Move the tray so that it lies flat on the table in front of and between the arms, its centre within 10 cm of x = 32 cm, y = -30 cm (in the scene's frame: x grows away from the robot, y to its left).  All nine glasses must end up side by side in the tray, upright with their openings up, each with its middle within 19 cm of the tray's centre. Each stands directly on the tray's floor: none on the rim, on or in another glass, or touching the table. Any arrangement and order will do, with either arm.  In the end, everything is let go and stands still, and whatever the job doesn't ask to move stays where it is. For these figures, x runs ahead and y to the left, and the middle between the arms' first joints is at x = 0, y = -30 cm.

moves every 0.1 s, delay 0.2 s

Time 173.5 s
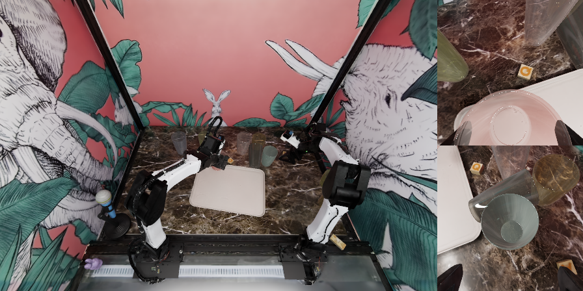C550 R587683392442575533552503586090 L502687384530577556588500453083

L496504475503506499500
L496505479503506498500
L497506481503505498500
L495510479502505499500
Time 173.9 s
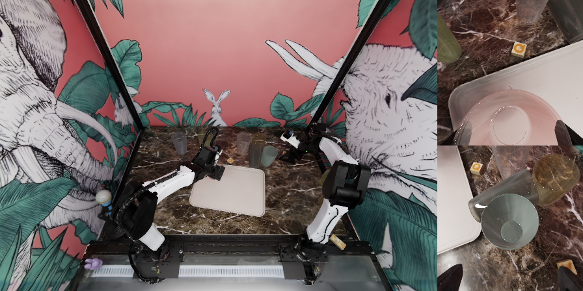C550 R587683392442575533552503586090 L499690373532577555586500449083

L497508482501504500500
L500507487502504499500
L501507490502504499500
L500509490501503500500
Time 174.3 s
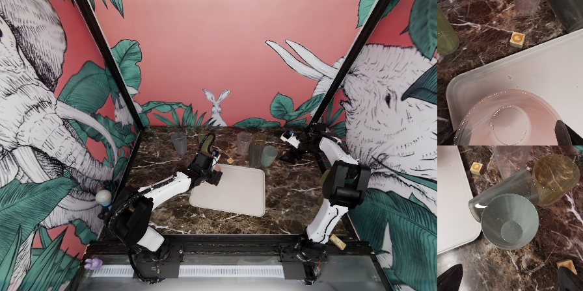C550 R587683392442575533552503586090 L496693369534577555585500448083

L500508491501503500500
L501507492501503500500
L501508491501503500500
L501508491501503500500
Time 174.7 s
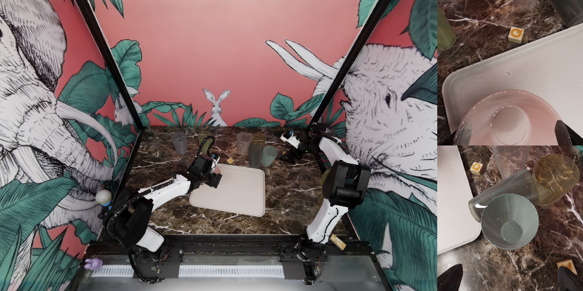C550 R587683392442575533552502586090 L495695367534576555585500447083

L501506492502503500500
L501503493502503499500
L502500494502502499500
L502499495
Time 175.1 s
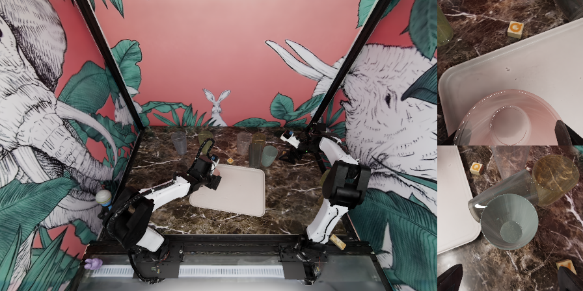C550 R587683392442575533552502586090 L495698366534577554585500447083

L502500495
L502501495
L501501495
L501501497
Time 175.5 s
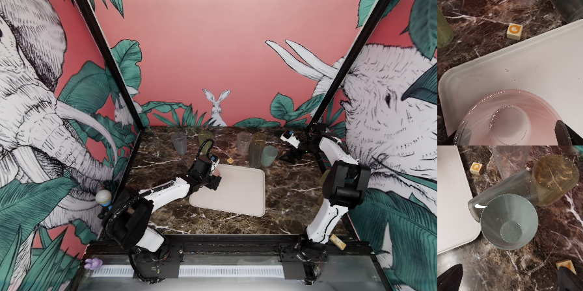C550 R587683392442575533552502586090 L495697365535576555584500446083

hold
hold
hold
hold
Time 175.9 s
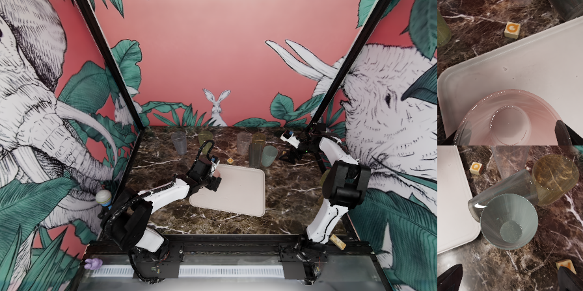C550 R587683392442575533552502586090 L495697365536575555584500446083

R493508504 L501507500
R485516508 L502513500
R481524511 L502515500
R476531512 L501514500
R478533514 L501511501498500501514
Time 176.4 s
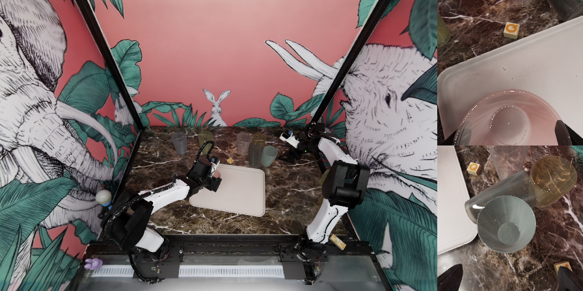C550 R586684393443575534551500586090 L496698364537575556584500445083

R480533515 L501508501498500501508
R482530515 L500507501498500501506
R482528515 L500507501
R486523512 L495498493
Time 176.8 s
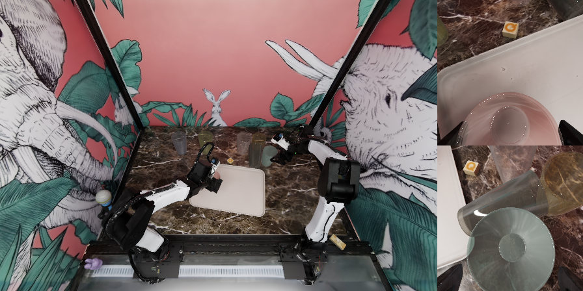C550 R578693396442575532550502586090 L496699364537574556583500445089

R490518509 L490488486
R495512505500502501494 L485476479
R498509503500501501494 L482468475
R498508501499501501488 L484479477497499503500
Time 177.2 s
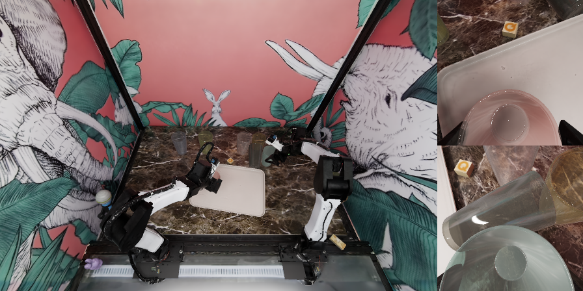C550 R574699400443575533551501586089 L495697363537574556583500445089

R498508500498501501488 L491482491496501503500
R498508500498501501488 L498479504496503503500
R498508499498500501488 L501478510497503502500
R498508499498500500494 L505478517499505501500
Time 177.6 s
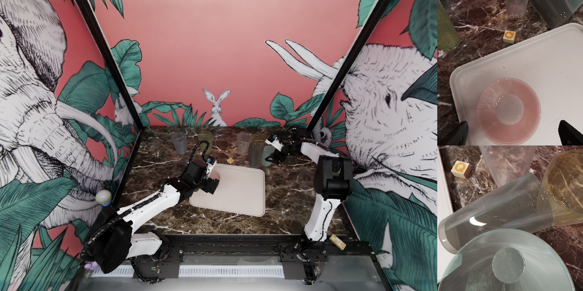C550 R574699400443574534551500586078 L493687358539572557583500444089

R498509498498500500494 L506487520498507501500
R498509498497500500494 L509493524499510501500
R498509498497500500504 L512493528500511499500
R498509497 L515494529502512498500
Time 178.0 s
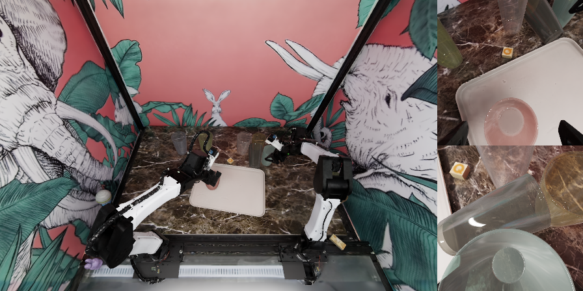C550 R574699401443574535552500586078 L495679365543570557580500439089

R498509497 L518493531503513496500
R499494494 L520492532505513495500
R501480490 L520492532506513494500
R501477490 L516492525505511495500
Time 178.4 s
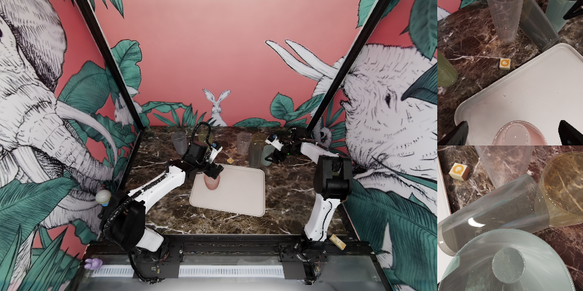C550 R574699401442574535552500585078 L499679373550569552573499431089

R503466482498504500500 L514492523504510495500
R506454478500509500500 L513491523504509495500
R508443473502513500500 L513491526504509495500
R505434472505515499500 L514494528504510495500
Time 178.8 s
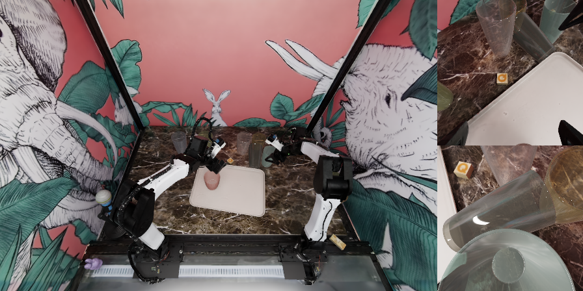C550 R574698398443576532553505584078 L504678380558565549565499424089

R501434473506517499500 L515495529504511495500
R499448478505515500500 L513496524503509495500
R491458478504516500500 L513496526503510495500
R486465477504518500500 L515495528503511494500
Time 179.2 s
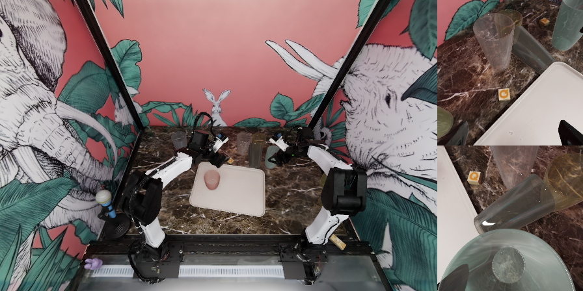C550 R574685389449577539564504577078 L508678388565561546558499419089

R478467477505520500500 L516496534503512493500
R474463481508521500500 L516499534503512493500
R473466489510523500500 L515501533502511494500
R473473493510524500500 L515501532502511494500
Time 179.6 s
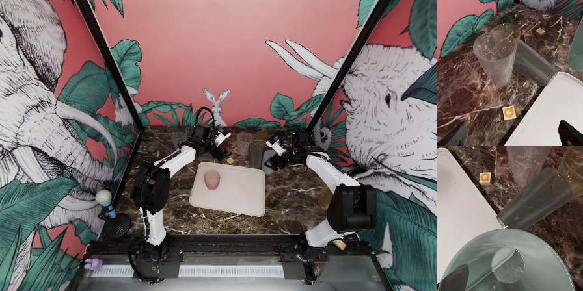C550 R566682378456580541574506567078 L513677397572556541550499413089

R474480497510525501500 L512502530501508496500
R474483501510526501500 L509505528499505498500
R476486509512526502500 L503507516497503499500
R477487516513526503500 L500508507496502500500
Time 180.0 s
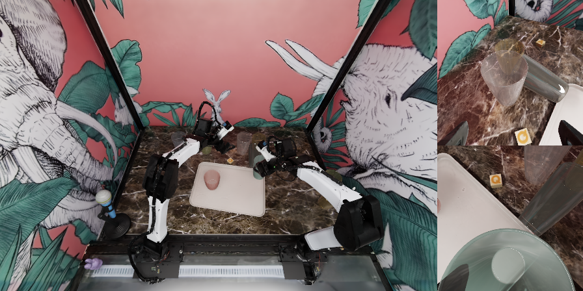C550 R553683370466582546584504555078 L519677408578550537542501409089

R488485520512521504500 L496509501495501500500
R494490524511519504500 L496508501495501500500
R495490525511516504500 L496507502496501500500
R493491525512514503500 L496507502496501500500
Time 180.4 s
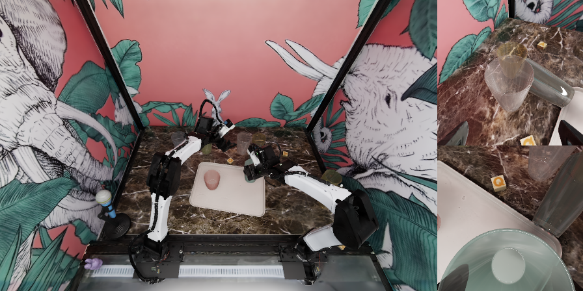C550 R544687369476582552591501541078 L520677411579550536541502409089

R492489521511510504500 L496507502497500500500
R495486519511508504500 L498505500
R498483519511507504500 L500503499
R498483518511505504500
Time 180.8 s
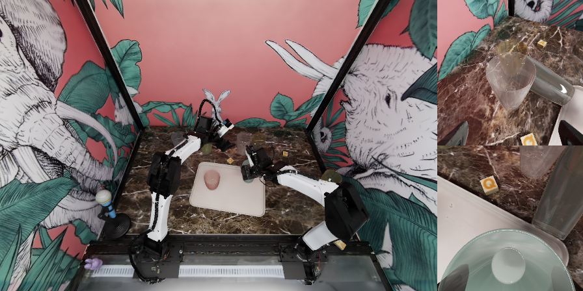C550 R542693372483582555595499531078 L519678411579551535541499409089

R497485516510504504500
R497485516510503504500
R497485516510503503500
R496484516510503503500
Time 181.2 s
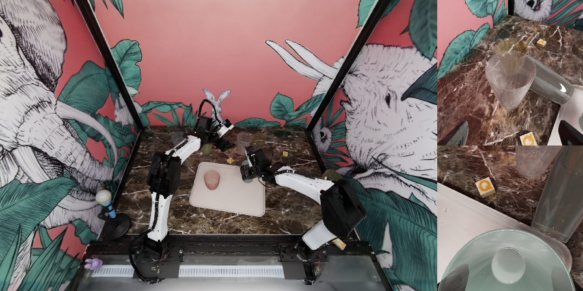C550 R542696373484581556596499528078 L519679411579551534541499409089

R497482515510503503500
R498479514510502504500
R498477514510502504500
R499477513509502503500
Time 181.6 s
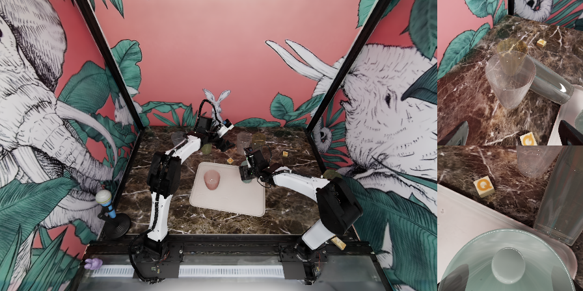C550 R541698374485581556596499528078 L519679411579551534541499409089

R499477512509502503500
R499477512509502503500
R499478512508502503500
R500480509507502503500
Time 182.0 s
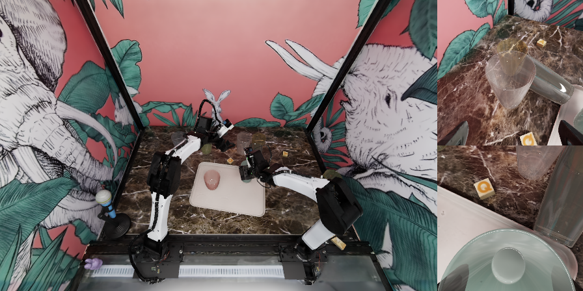C550 R541697374484580558596499527078 L519679411579551534541499409089

R500482507506501502500
R499484505504501502500
R499490503
R499495502
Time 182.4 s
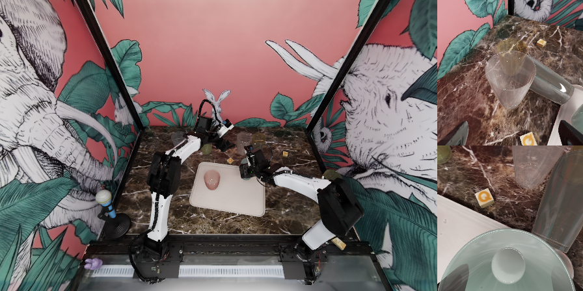C550 R541694376484577562597499526078 L519679411579551534541499409089

R499497502
R499497502
R499498501
hold
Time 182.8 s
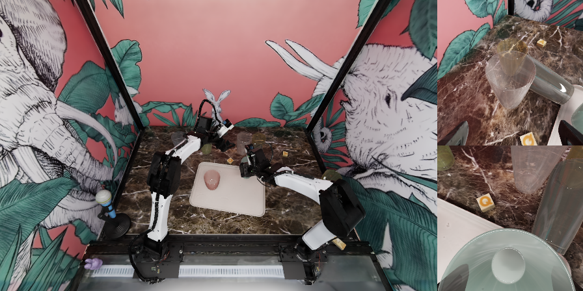C550 R541693377484576563597499526078 L519679411579551534541499409089

R500502498
R501503498
R501503498
R501503498
R500503498
R500502499
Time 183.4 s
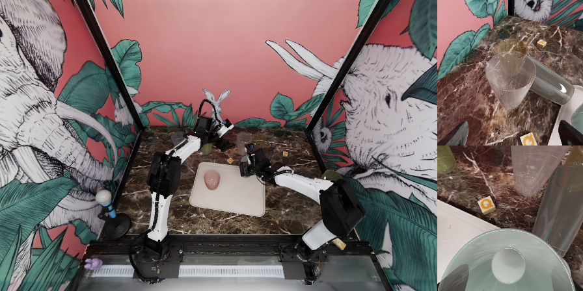C550 R541692377483575564597500526078 L519678411579551535541499409089

R500502499
hold
R500507500 L510508505
R500513501 L521515510
R500518501 L529521515
R500524500 L536518517
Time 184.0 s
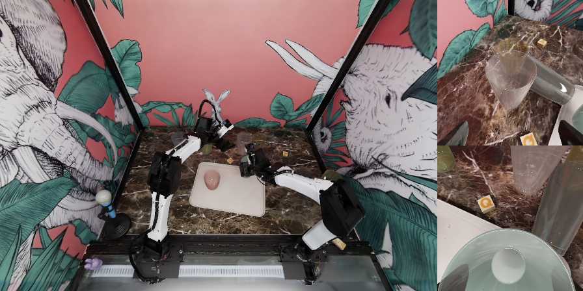C550 R541692377484576563597500526078 L519681412579551534541498409089

R500526499 L538509518503500499500
R501525498 L538502521505499499500
R500518499499499499514 L535500522505498499500
R500513499500499500513 L533503520504498499500
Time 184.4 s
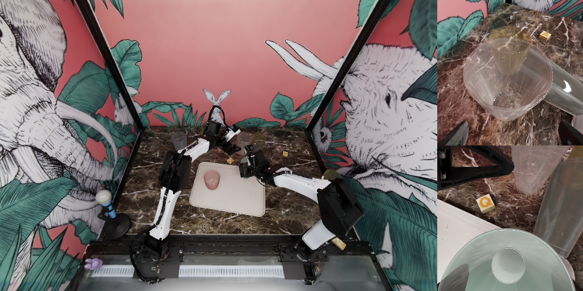C550 R541695377483575564597500525078 L530692415579553531540495408089

R500512499499499499510 L525502514
R501514497 L517500509
R505504486498499498500 L508495505501499500494
R507493477498499498500 L504489504501499500494
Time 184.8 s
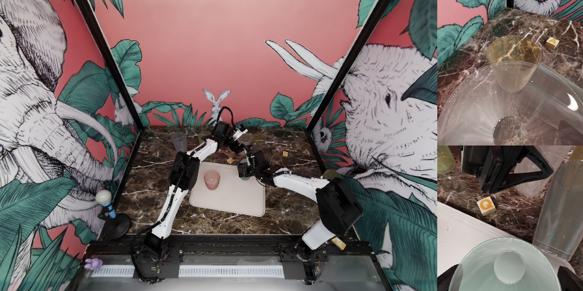C550 R540695378482574565597501525090 L540696420579552533540498408089

R509491476497499498500 L503488504501499500488
R513484473497500498500 L502490503501499500488
R518485472496500497500 L502493502501499500488
R519489472495500496500 L502493502501499500488
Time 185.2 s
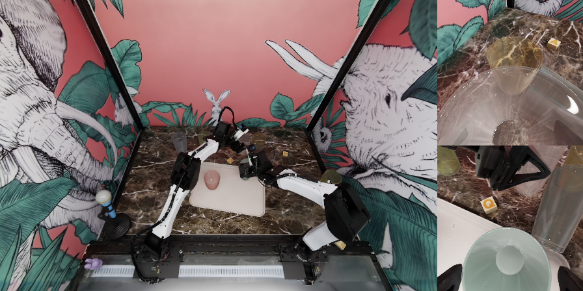C550 R541689375481573566597501526090 L541696421579551533540498408080

R527489479496502496500 L502493502501499500494
R534491486495503496500 L503494502501500500494
R540493494495505496500 L503494501501500500494
R542492499495505496500 L503495500502501499504
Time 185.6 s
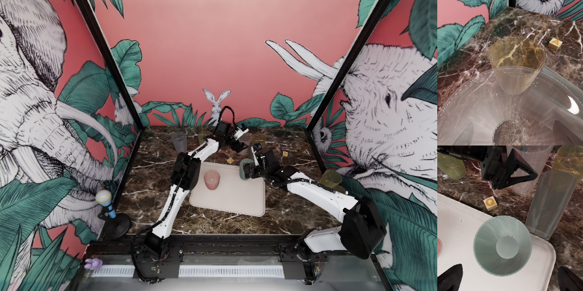C550 R546680369481572566597502525090 L541696422578552534541497409078

R538493506496504497500 L503496500
R535494511497503498500 L502497500
R534497514497503499500 L499482499
R532498516497503499500 L497468497
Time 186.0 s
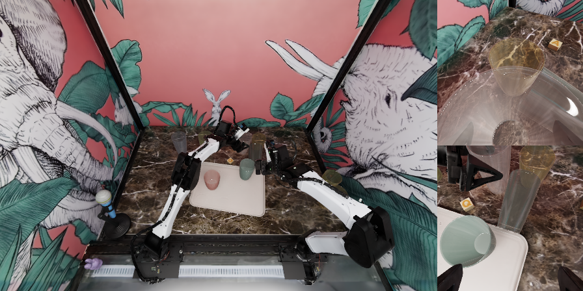C550 R560676371490574567599501514090 L541696422578552534541498409078

R519501511 L497467497
R516504511497500499500 L491455491502498499500
R516507511496500498500 L484446485503495499500
R519507513496501499500 L481440482503494499500
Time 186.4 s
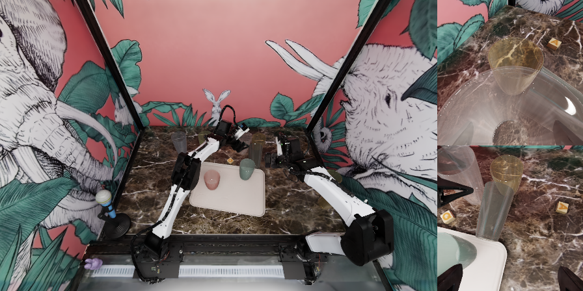C550 R571673376495573568600501506090 L541695421578554533541497409078

R523505519497503499500 L479436479505492497500
R525505522497504499500 L479441477505491497500
R525507529497505499500 L477457470504490498500
R523509533497505499500 L478465470504489498500
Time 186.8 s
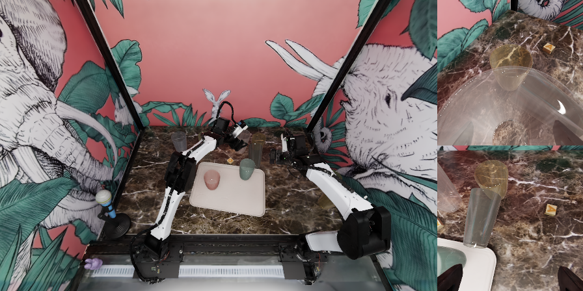C550 R578672381499574568600501500090 L536685415575555537546496411079

R511514537497506500500 L478472469505488497500
R502517539497506500500 L478473470506488497500
R490519538498508500500 L477474471507488496500
R485519537500510500500 L477475473508488496500
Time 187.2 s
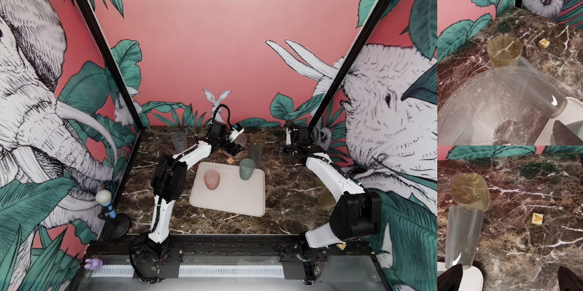C550 R585673391505575566600500492090 L529681403570557542554496416079

R475519533501510500500 L477480474508488496500
R473519531501511500500 L477486474508488496500
R472520528501512499500 L478494476507489496500
R473520525501513499500 L478499478507489496500
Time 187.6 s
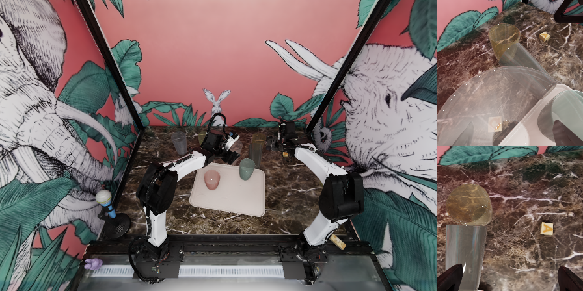C550 R579678402510576564599500485090 L522681392565557550562497422079

R483517516500510499500 L485494489507491496500
R486518512499510499500 L490494495507494496500
R488518509498509498500 L493493499507496495500
R486519510498508498500 L493496497507497495500
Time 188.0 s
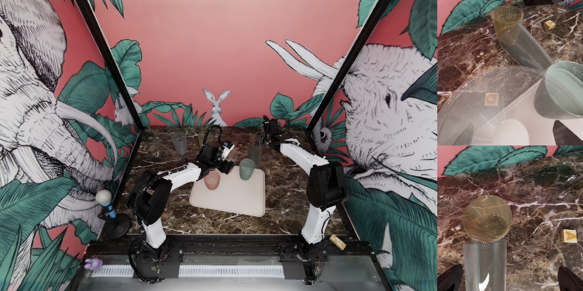C550 R569682409514575565597501477090 L516687384561558555568498427079

R488520505496506498500 L494495497506498496500
R490521502496504497500 L496488500506498496500
R493519501496504497500 L498482502507498496500
R494518502497503497500 L498482502506498496500
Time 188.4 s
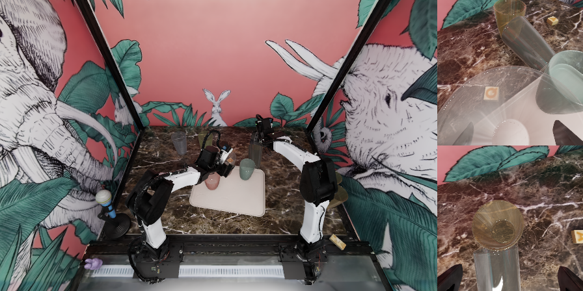C550 R564683413518574565596502471090 L515691382560557556569498428079

R493518502496502497500 L497484501505498497500
R494518501496502497500 L497485500504499497500
R494518501496502497500 L497486500504499498500
R494519500496501497500 L498487500504499498500
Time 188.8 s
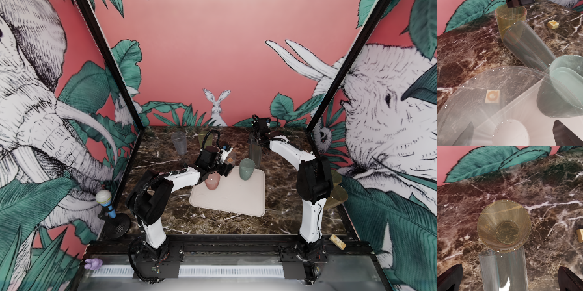C550 R562684414519574564595502469090 L515690383560555557570498428079

R495518500496501497500 L498491501503499498500
R497517499496501496500 L499497500
R500516499496501496500
R501515498497501496500 L499502500
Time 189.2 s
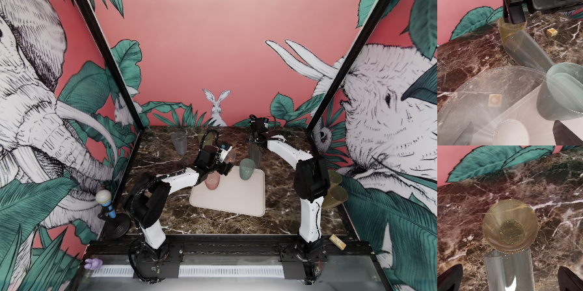C550 R560685415519574564595503469090 L515686383561552560570499429079

R501516498496501497500
R501516498496501497500
R501514498497500497500
R500509498
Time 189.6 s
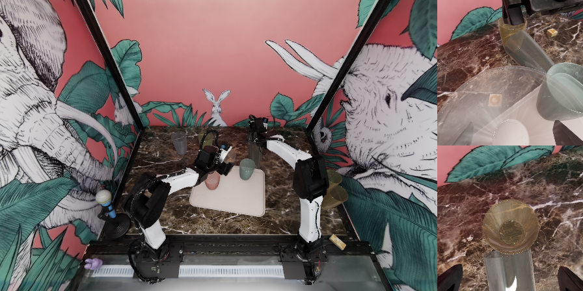C550 R559686415520575564595501468090 L514686383561551560570499429079

R500503498
R501502499
R501502499
R501502499
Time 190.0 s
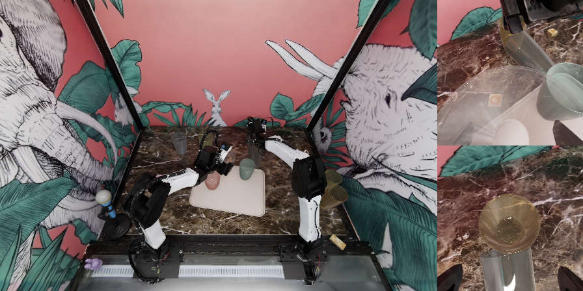C550 R559689415522575562595499468090 L514686383561551560570499429079

R501502499
R501502499
R501502499
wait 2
R500497501
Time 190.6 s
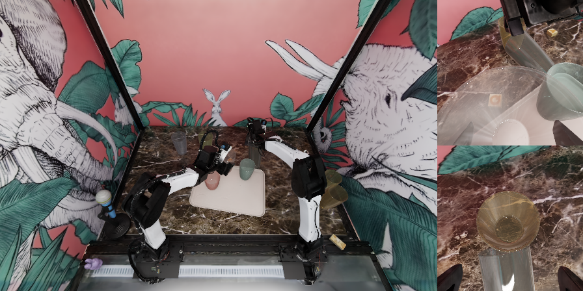C550 R560690415522576561595498468090 L514686383561551560570499429079

R500497501
R500498501
R500498500
R503497508492500503500 L500507499
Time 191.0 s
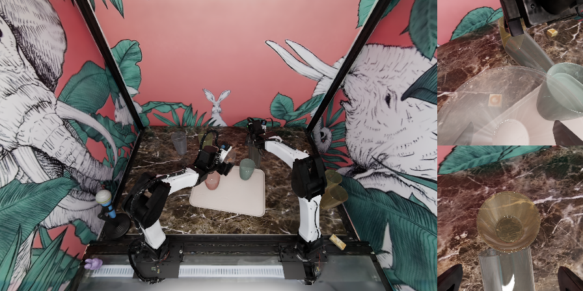C550 R559690415522576562595498468090 L514686383561551560570499429079

R505496515484500506500 L499513499
R505506521484500507500 L498519499
R509525515484500505500 L498522500
R510547505484499503500 L500524501
R505553507487498502500 L501525502
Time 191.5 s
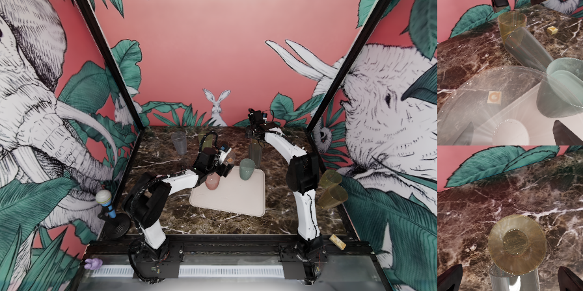C550 R560685423519579559594501467090 L514688382561551560570499429079

R503547511491497502500 L501520502
R503538517496498503500 L501515503
R501523517499498503500 L501508503501501500514
R500513515501499503500 L501506502500501500512
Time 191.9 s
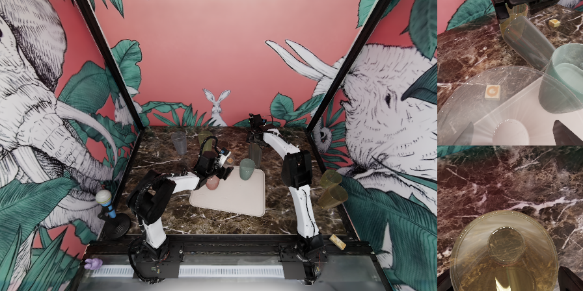C550 R564702425520585548594496467090 L514694381561552560570499429079

R498505511501499503494 L501507501500501501509
R497501508501499504494 L500509500
R497501506500499503488 L493505493
R497503505500499503488 L486500487498501502500
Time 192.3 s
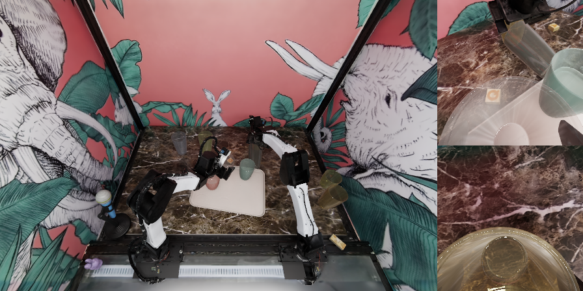C550 R565706428520586548595496468086 L514693382562549561570500429089

R498503504500499503488 L479495480498501502500
R498504504499499503494 L476487478
R499504504499499503494 L475485479
R499504502499499502494 L475488479497501503500
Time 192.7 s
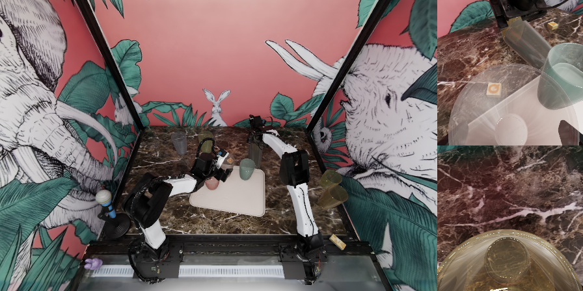C550 R564706429519585548595497468081 L510691379562549561571499429090

R500505499499500501504 L471491483494499505500
R500505499 L468491487492497507500
R503491499 L468494493490494508500
R508476498 L470495498489493508500
